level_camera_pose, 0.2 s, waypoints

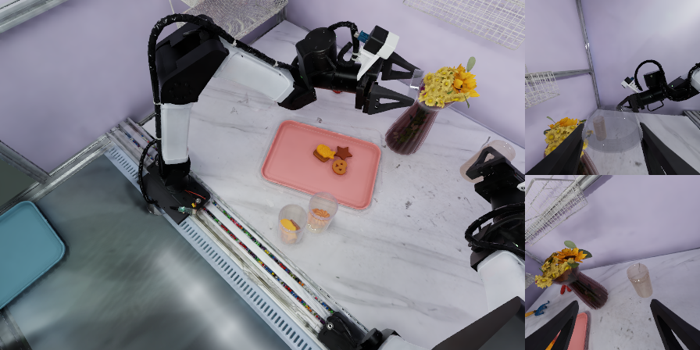R 478 509 282, 38 23 89, 79 41 -45, 93. L 273 408 402, 88 -19 -43, -41 12 -90, 67. Camera 716, -2 88 47, 100 2 0
R619627321538523589579541455093 L568602350588481457459512410067

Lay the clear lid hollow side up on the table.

R614620318523526594577554466094 L575600343581474448451518415050
